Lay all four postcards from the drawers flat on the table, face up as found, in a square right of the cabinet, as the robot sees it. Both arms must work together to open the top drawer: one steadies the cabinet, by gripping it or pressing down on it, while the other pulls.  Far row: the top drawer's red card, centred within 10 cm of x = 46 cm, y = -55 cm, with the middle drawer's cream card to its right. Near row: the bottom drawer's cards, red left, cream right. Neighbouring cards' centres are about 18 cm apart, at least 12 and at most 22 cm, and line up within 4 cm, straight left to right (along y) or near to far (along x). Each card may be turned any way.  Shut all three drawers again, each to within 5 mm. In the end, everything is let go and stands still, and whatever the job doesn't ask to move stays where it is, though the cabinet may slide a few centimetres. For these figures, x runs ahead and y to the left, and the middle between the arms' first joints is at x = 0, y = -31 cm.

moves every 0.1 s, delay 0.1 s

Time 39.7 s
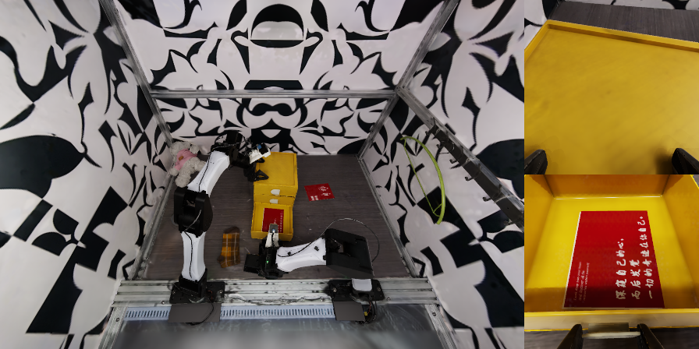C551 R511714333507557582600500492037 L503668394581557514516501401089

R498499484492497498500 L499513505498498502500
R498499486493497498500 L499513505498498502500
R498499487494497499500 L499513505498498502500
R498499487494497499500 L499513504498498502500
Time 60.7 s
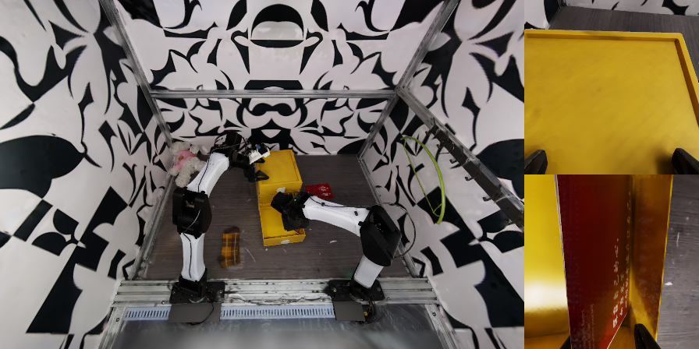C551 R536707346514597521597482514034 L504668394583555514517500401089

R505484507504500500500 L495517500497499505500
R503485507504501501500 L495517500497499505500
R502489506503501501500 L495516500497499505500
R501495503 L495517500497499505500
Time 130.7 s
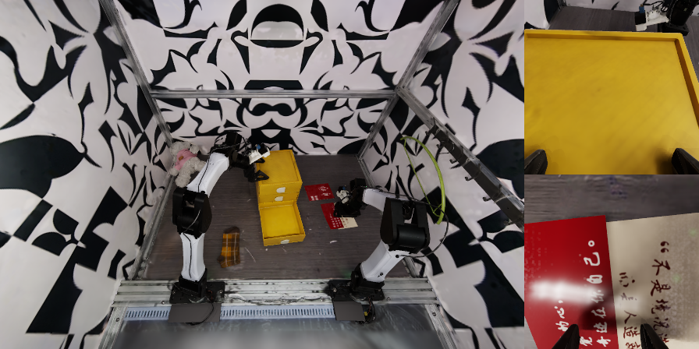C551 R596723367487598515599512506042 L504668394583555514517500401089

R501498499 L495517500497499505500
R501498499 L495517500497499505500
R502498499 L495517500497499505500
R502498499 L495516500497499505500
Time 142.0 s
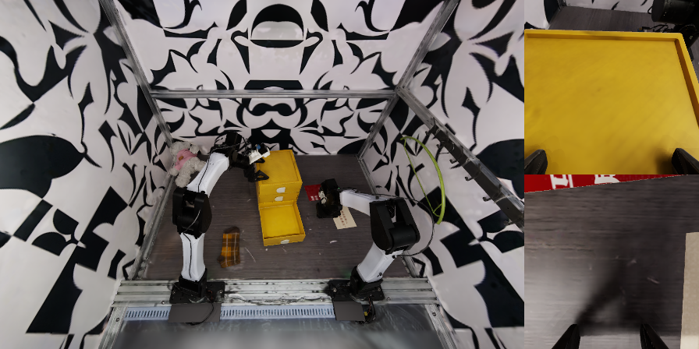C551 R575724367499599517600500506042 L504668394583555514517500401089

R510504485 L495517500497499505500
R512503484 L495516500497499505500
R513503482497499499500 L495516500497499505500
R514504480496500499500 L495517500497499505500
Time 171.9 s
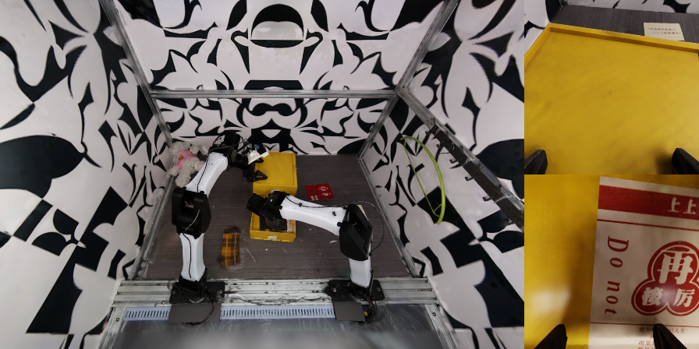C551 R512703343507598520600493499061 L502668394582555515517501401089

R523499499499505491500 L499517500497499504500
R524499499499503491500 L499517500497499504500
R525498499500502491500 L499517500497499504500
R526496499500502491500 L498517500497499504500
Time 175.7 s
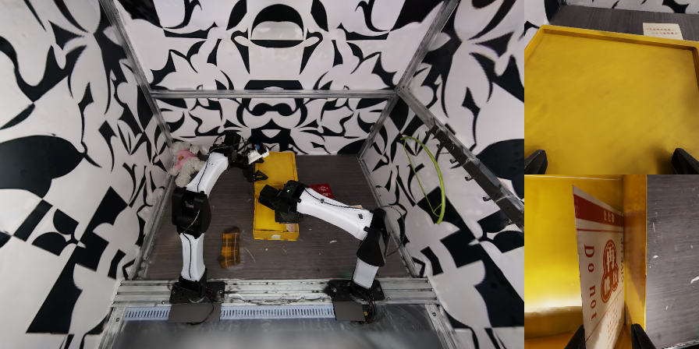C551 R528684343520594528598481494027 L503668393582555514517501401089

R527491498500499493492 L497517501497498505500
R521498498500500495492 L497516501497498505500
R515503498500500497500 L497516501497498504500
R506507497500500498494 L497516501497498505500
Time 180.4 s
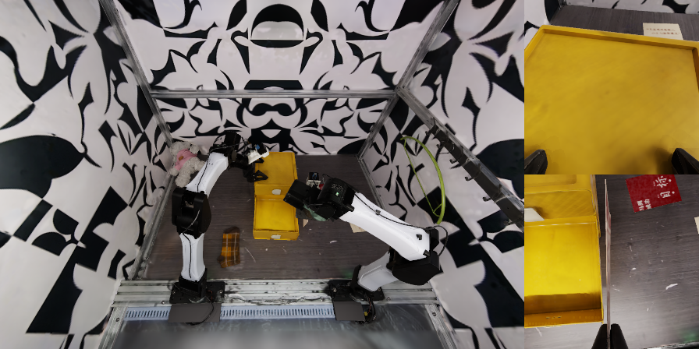C551 R539656339507587549600497491001 L503668393582555514517501401089

R500502499 L497517501497498505500
L497517501497498505500
L497516501497498505500
L497517501497498505500
L497516501497498505500
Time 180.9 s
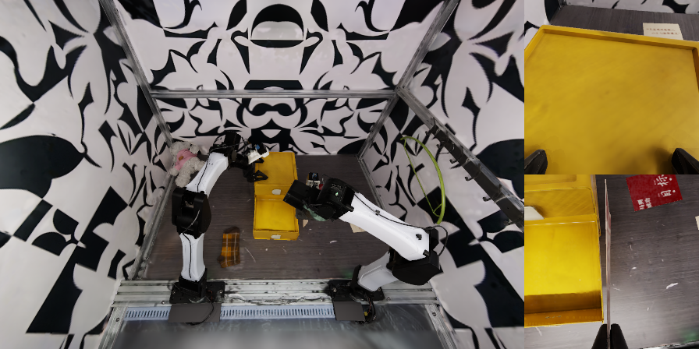C551 R539657338507587549600497491001 L503668393582555514517501401089

L497516501497498505500
R509500507500500498500 L497516501497498505500
R517501514499500496500 L497516501497498505500
R535500529498500492500 L497516501497498505500
R547498539497499490500 L497516501497498505500
R556500546497497488500 L497517501497498505500
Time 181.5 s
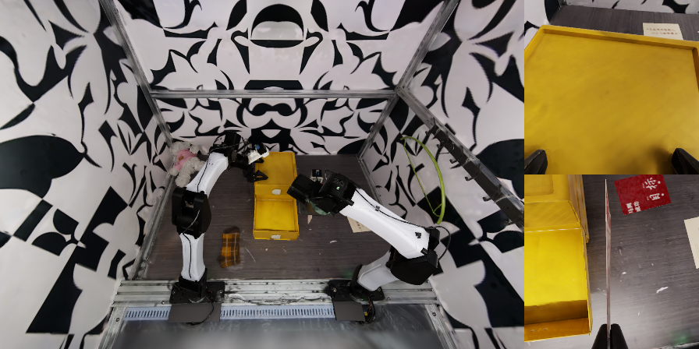C551 R546658344513587547599492487001 L503668393582555514517501401089

R558502548496494487500 L497516501497498505500
R557510548495492485500 L497516501497498505500
R554518550495491484500 L497517501497498505500
R550531550494491482500 L497516501497498505500
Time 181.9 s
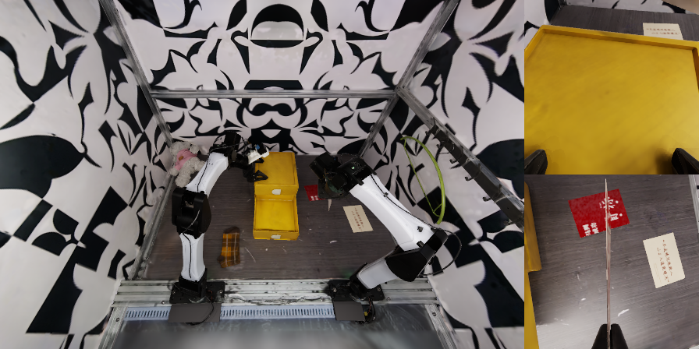C551 R568659360526587542596479484001 L503668393582555514517501401089

R548539552493491481500 L497516501497498505500
R547543553494492480500 L497516501497498505500
R548544554496493480500 L497516501497498505500
R548545553498493480500 L497516501497498505500
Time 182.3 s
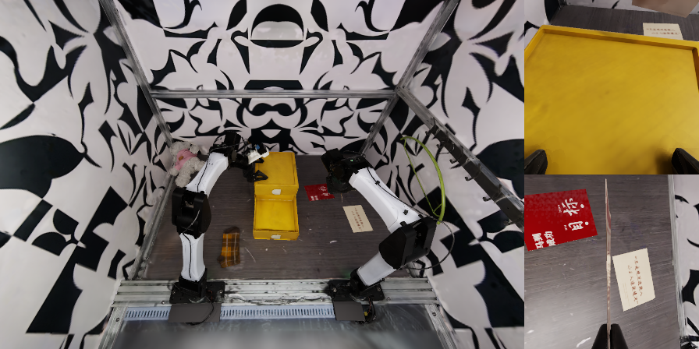C551 R582671371538586534593463491001 L503668393582555514517501401089

R549545553498494480500 L497516501497498505500
R550543554499495480500 L497516501497498505500
R551543556499496480500 L497516501497498505500
R549541552500496480500 L497517501497498505500
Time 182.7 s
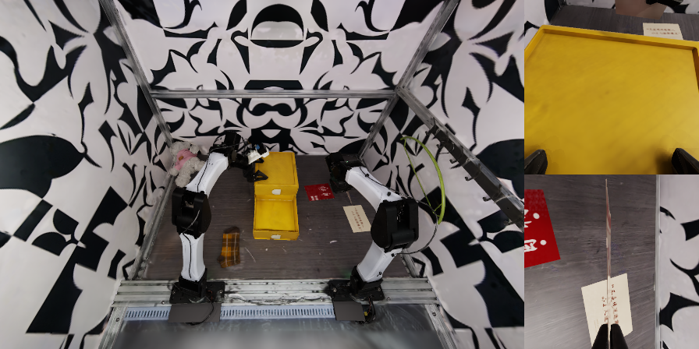C551 R600690386553580529584445499001 L503668393582555514517501401089

R547539548499496481500 L497516501497498505500
R534531537501497484500 L497517501497498505500
R524524529502498488500 L497517501497498505500
R512518520503498491500 L497517501497498505500
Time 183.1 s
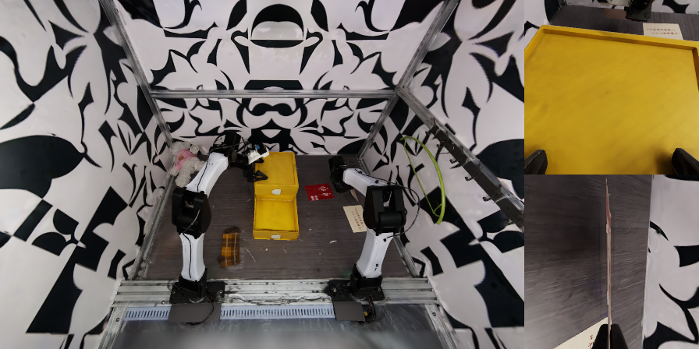C551 R612705398563572528575434504001 L503668393582555514517501401089

R507518513503499493500 L497516501497498505500
R504518507505498500527 L497516501497498505500
R502517505506496506527 L497517501497498505500
R496519505510493514521 L497517501497498505500
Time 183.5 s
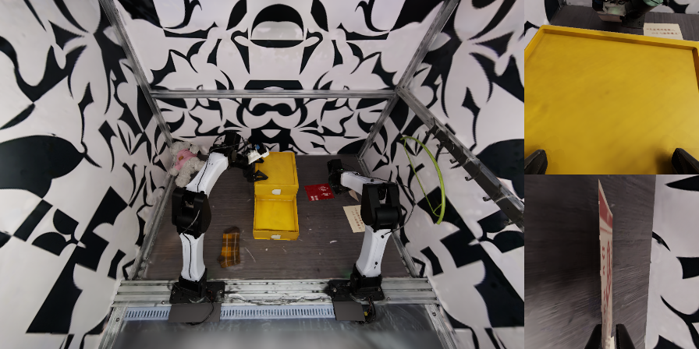C551 R614711400565570530572431504017 L503668393582555514517501401089

R490517509515491520500 L497516501497498505500
R483508513517492521500 L497516501497498505500
R477500519518492521500 L497517501497498505500
R472492522517494517506 L497517501497498505500
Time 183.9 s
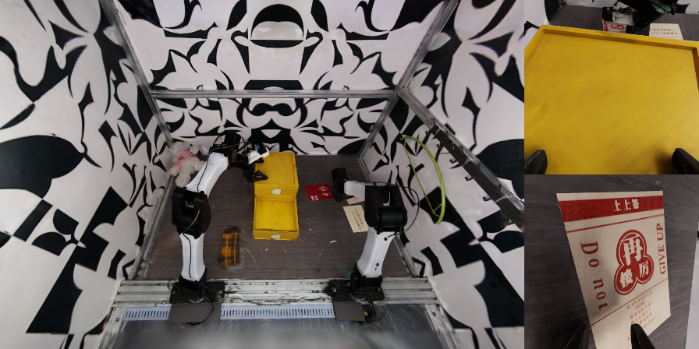C551 R612721396551578536582443506029 L503668393582555514517501401089

R470490518514496515506 L497516501497498505500
R477490514510498511500 L497516501497498505500
R485491511507499507500 L497516501497498505500
R490490509506500505500 L497517501497498505500
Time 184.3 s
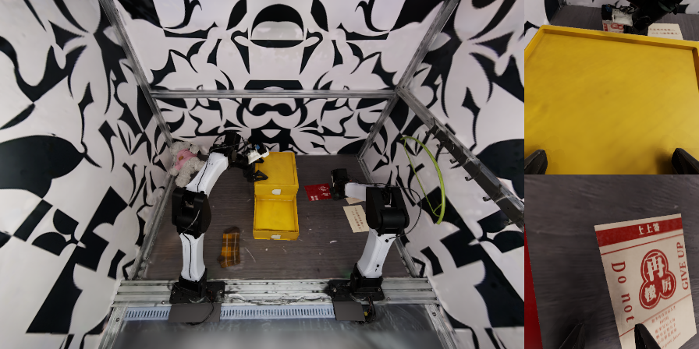C551 R607722399541580544588453504034 L503668393582555514517501401089

R492490508506500504500 L497517501497498505500
R493490508505500503500 L497516501497498505500
R493490508505500503500 L497516501497498505500
R495490507505500502500 L497517501497499505500
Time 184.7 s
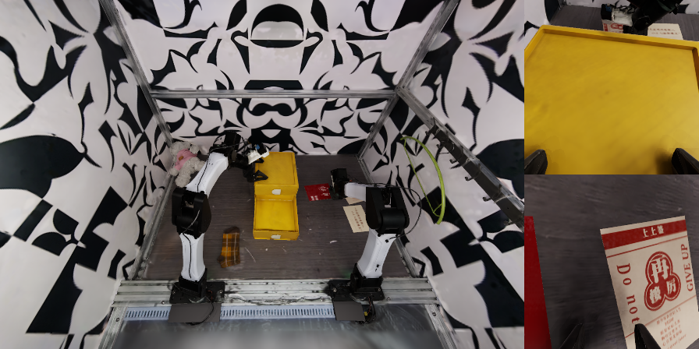C551 R606721399539580545589455503034 L503668393582555514517501401089

R497491506504500501500 L497517501497498505500
R499494505503500500500 L497516501497498505500
R500498503 L497517501497498505500
L497516501497498505500
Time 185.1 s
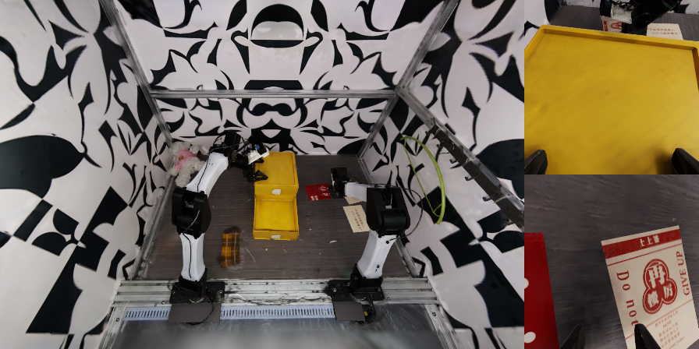C551 R605719401538579548590456502034 L503668393582555514517501401089

L497517501497498505500
L497516501497498505500
L497516501497498505500
R499488498 L497516501497498505500
R497476495 L497517501497498505500
R488464483501500502500 L497516501497498505500
R479456473503500503500 L497516501497498505500
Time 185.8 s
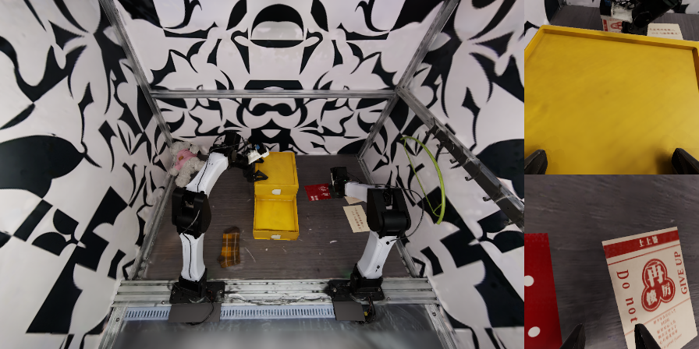C551 R604718401537579548590456502034 L503668393582555514517501401089

R466461454504500506506 L497516501497498505500
R458476437503500508506 L497516501497498505500
R454488426502500510508 L497517501497499505500
R455490426502502510505 L497517501497498505500
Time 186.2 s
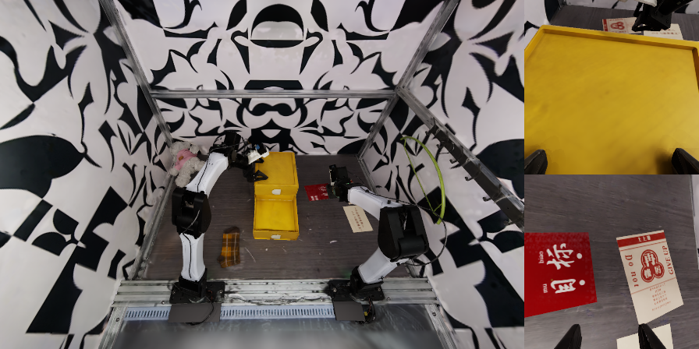C551 R591700389529576558593463502041 L503668393582555514517501401089

R457487429504503510507 L497516501497498505500
R459485431504504510500 L497516501497498505500
R462487430504505510506 L497517501497498505500
R464488429503507509500 L497517501497498505500
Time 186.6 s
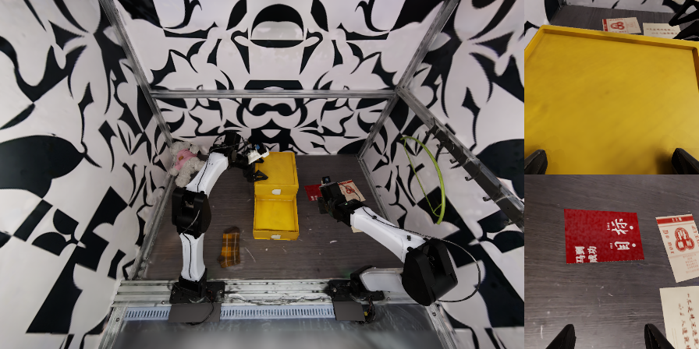C551 R571692367515573566597476505049 L503668393582555514517501401089

R467490429503508508507 L497516501497498505500
R470490430503509506505 L497516501497498505500
R472489434505510506507 L497516501497498505500
R471483439508512508505 L497516501497498505500
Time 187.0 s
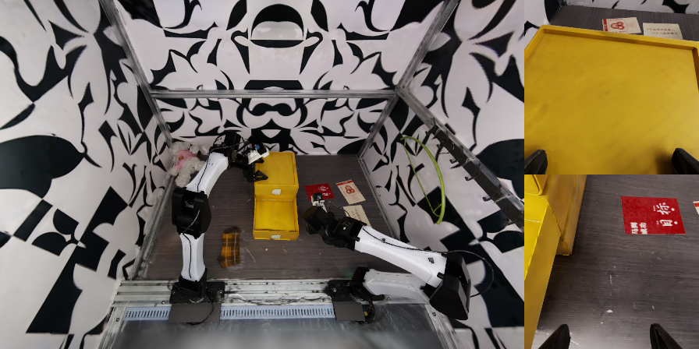C551 R552686344501572570599489510057 L503668393582555514517501401089

R466487448510513508506 L497517501497498505500
R462494455510513506500 L497516501497498505500
R457511473509513503500 L497517501497499505500
R451523488508512501500 L497517501497498505500
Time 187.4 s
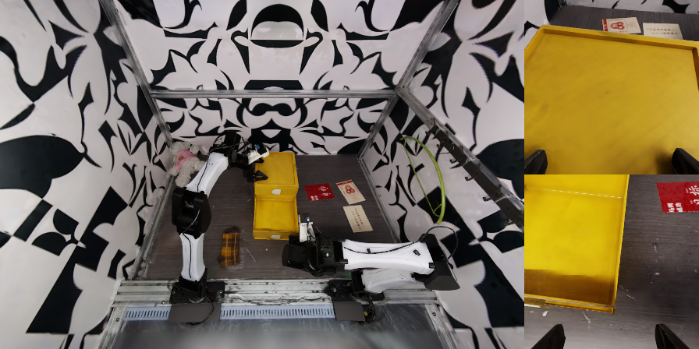C551 R533684323494569572600499509064 L503668393582555514517501401089

R454530504507510499500 L497516501497498505500
R455531512506507499500 L497516501497498505500
R472519524506504500500 L497516501497498505500
R485508534507503500500 L497517501497498505500
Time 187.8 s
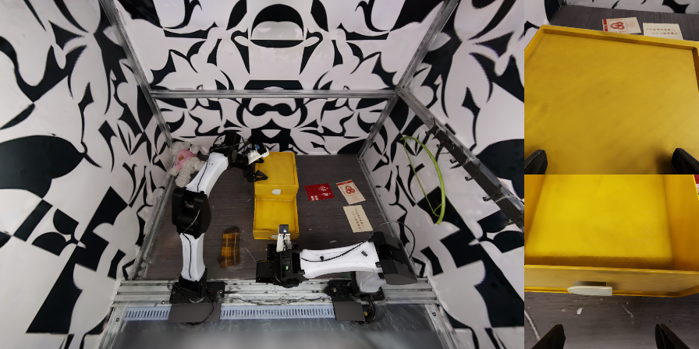C551 R516694321499567574600500501064 L503668393582555514517501401089

R498500549510502498500 L497516501497498505500
R504500557513500495500 L497516501497498505500
R507501565516499492500 L497516501497498505500
R507500570519498492500 L497516501497498505500
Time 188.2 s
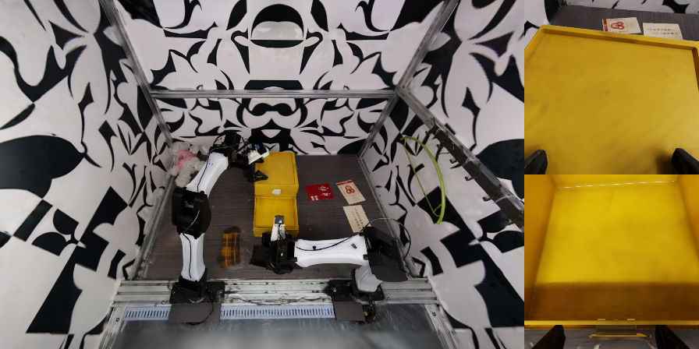C551 R513696334499563577600505498064 L503668393582555514517501401089

R504495574525499493500 L497517501497498505500
R503494574529499493500 L497516501497498505500
R501494563530499493500 L497516501497498505500
R500494552529500494500 L497517501497498505500
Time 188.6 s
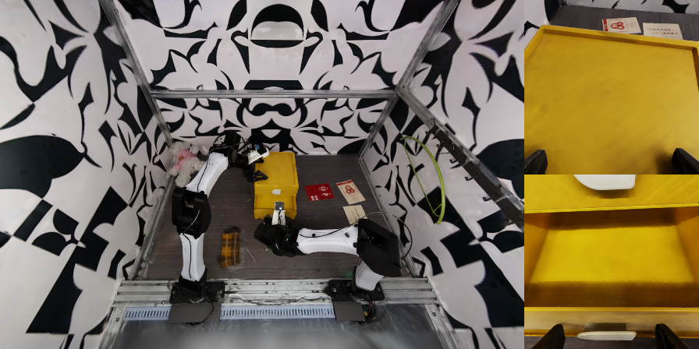C551 R515697352499550587600504499064 L503668393582555514517501401089

R499492540524501495500 L497516501497498505500
R500490533519501497500 L497516501497498505500
R503489523513502498500 L497517501497498505500
R506494514508503498500 L497516501497498505500
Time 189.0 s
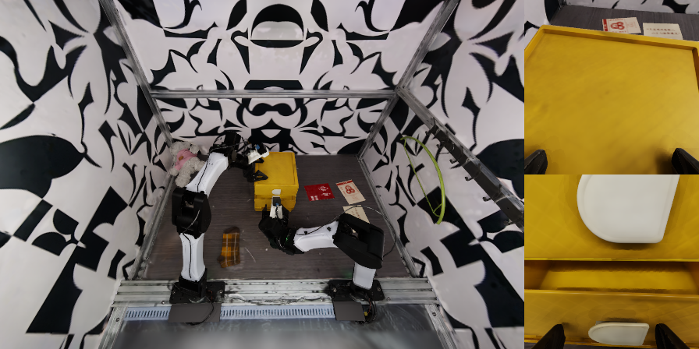C551 R513696366498528596600501502064 L503668393582555514517501401089

R507500507505503497500 L497516501497498505500
R509506505502503495500 L497516501497498505500
R510510504501503494500 L497517501497498505500
R510512503500503494500 L497516501497498505500
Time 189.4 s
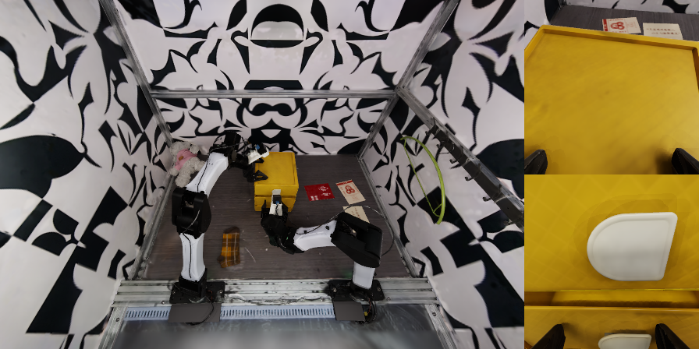C551 R512692368497522597600504502064 L503668393582555514517501401089

R509511502499503495500 L497516501497498505500
R507507502499502496500 L497517501497498505500
R504503501 L497517501497498505500
R502502500 L497516501497498505500
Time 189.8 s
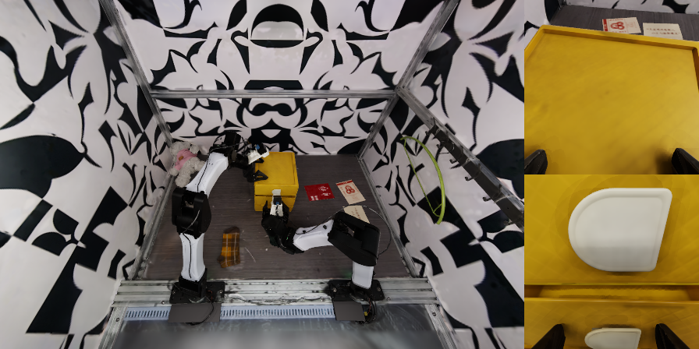C551 R514695369500522598600500500064 L503668393582555514517501401089

R501502500 L497516501497498505500
L497517501497498505500
L497517501497498505500
L497516501497498505500
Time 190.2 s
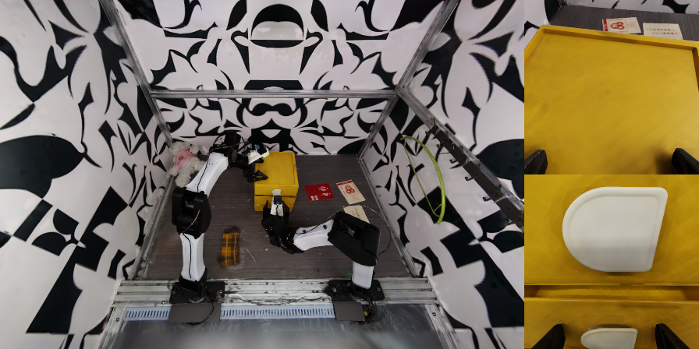C551 R514695369501522598600499499064 L503668393582555514517501401089

L497516501497498505500
L497516501497498505500
L497516501497498505500
L497516501497498505500
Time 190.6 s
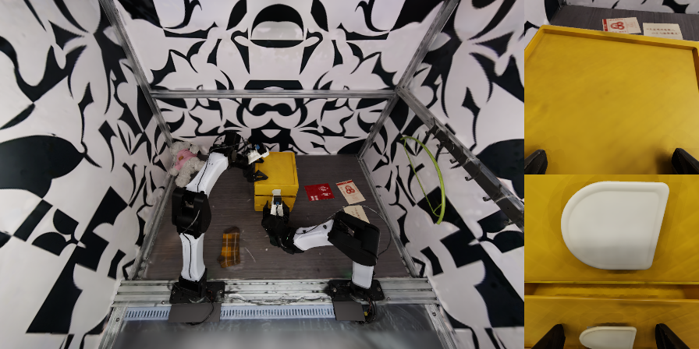C551 R515695369501522597600498499064 L503668393582555514517501401089

R499500502 L497517501497498505500
R499500504 L497517501497498505500
R499500506 L497516501497498505500
R498499507 L497516501497499505500
R496497507 L497517501497498505500
R495496506 L497516501497498505500
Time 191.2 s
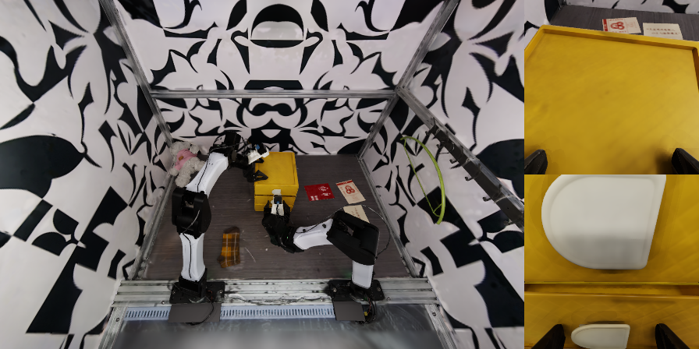C551 R516696370503523597600497498064 L503668393582555514517501401089

R493495505501498503500 L497516501497498505500
R493494504501498503500 L497516501497498504500
R492493503501498503500 L497516501497498504500
R492493503501498503500 L497516501497498505500
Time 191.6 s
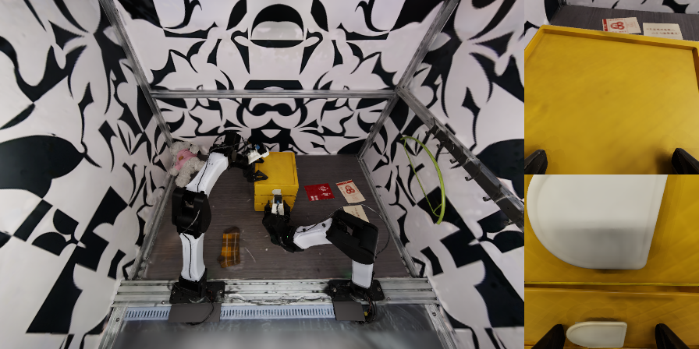C551 R516697371503523597600496498064 L503668393582555514517501401089

R492492503501498504500 L497517501497498505500
R493493503501498503500 L497517501497498505500
R496495502 L497516501497498505500
R498496501 L497517501497498505500
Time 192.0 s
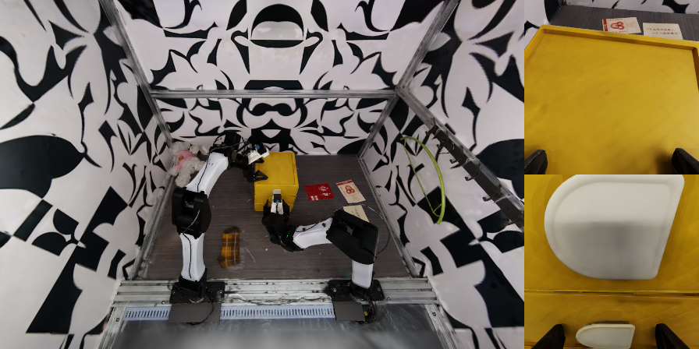C551 R515696371501523597600497499064 L503668393582555514517501401089

R499498500 L497516501497498504500
R499498500 L497517501497498505500
L497516501497498505500
L497517501497498505500
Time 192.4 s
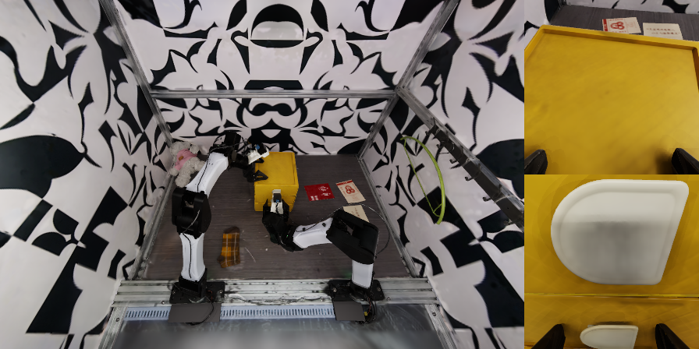C551 R514696372500523597600498500064 L503668393582555514517501401089

L497516501497498504500
L497516501497498505500
R500499500 L497517501497498505500
R501499501 L497517501497498505500
L497516501497498505500
L497517501497498505500
L497517501497498505500
L497516501497498505500
L497516501497498505500
L497516501497498505500
L497516501497498504500
L497516501497498504500
L497516501497498505500
L497517501497498505500
L497516501497498505500
L497516501497498504500
L497516501497498504500
R499500487497501500516 L497508501497498505500
R499500474493502500516 L497499501497498505500
R500495455490502501518 L495487501497498504500
R500489439488503501510 L493476500498499503500
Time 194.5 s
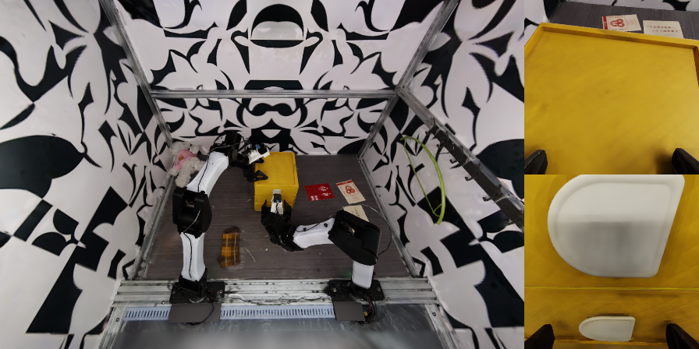C551 R514696369501526596600498500081 L503668394581558514517500401089

R504489440489503499506 L482468497
R511493449491505497500 L469460495
R518503469494506494500 L457454492502499496500
R520508483497506493500 L450450491504500494500
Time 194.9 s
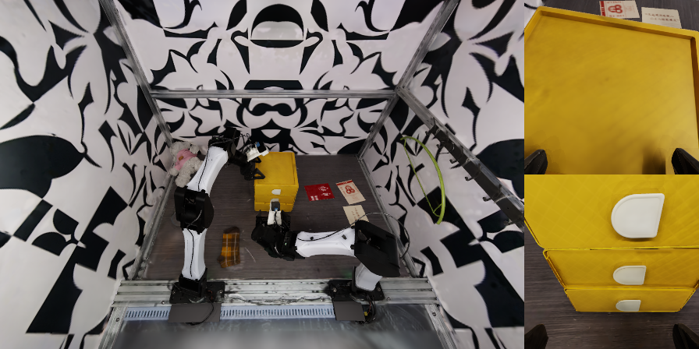C551 R510689352497536593600504502089 L497666393575565511519495402089

R517506492499505494500 L462449491507502492500
R512502495501503496500 L478444491512505489500
R509499496502502497500 L497447493515507488500
R507498496502502497500 L509451496516507487500
